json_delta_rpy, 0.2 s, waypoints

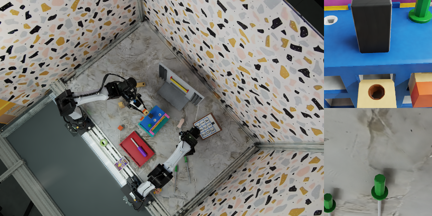R 359 -313 77, -21 -36 -91, 87 -50 -1, 35. L 336 50 187, 11 -91 -39, -99 -12 -1, 25. Camera 289 -169 1508, 10 12 -99, 76 -65 0

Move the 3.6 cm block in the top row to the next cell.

{"right": {"position": {"x": -0.5, "y": -0.4, "z": 0.2}, "rotation": {"roll": 0.1, "pitch": -0.2, "yaw": -0.1}, "grip": 0.39}, "left": {"position": {"x": 0.6, "y": -1.4, "z": -0.5}, "rotation": {"roll": 0.3, "pitch": 0.0, "yaw": -0.2}, "grip": 0.00}}
